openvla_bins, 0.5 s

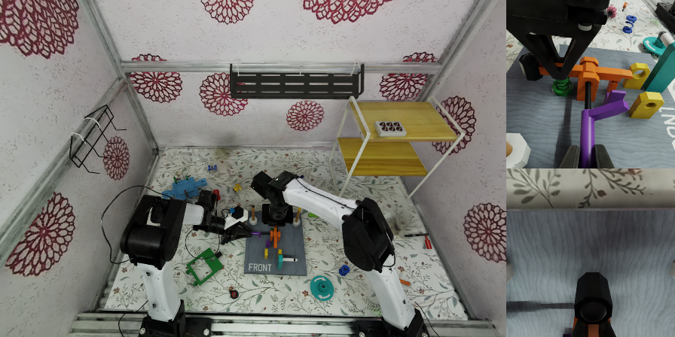R 80 202 843, 0 64 77, 100 4 -3, 10. L -16 227 829, 93 29 23, -4 69 -72, 10. Camera 833, -1 -65 -76

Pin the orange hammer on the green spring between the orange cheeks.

128 128 128 128 128 128 0 138 127 128 131 128 128 0
